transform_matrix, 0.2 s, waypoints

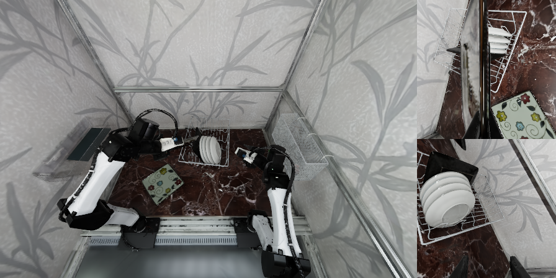R 286 -248 322, 81 48 -34, 55 -43 71, 43. L 260 106 379, 51 -42 -75, -86 -25 -45, 7. Camera -127 -72 905, 64 1 -77, 0 -100 -1
right matrix: -0.198 0.554 0.808 0.286 0.762 -0.432 0.482 -0.248 0.617 0.712 -0.337 0.322; gripper: 0.043
left matrix: 0.000 -0.859 0.512 0.260 -0.874 -0.249 -0.418 0.106 0.487 -0.448 -0.750 0.379; gripper: 0.007

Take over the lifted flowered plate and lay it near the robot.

right matrix: -0.371 0.617 0.694 0.257 0.776 -0.205 0.597 -0.223 0.511 0.760 -0.402 0.341; gripper: 0.042
left matrix: -0.212 -0.757 0.617 0.283 -0.881 -0.125 -0.456 0.080 0.422 -0.641 -0.641 0.392; gripper: 0.000
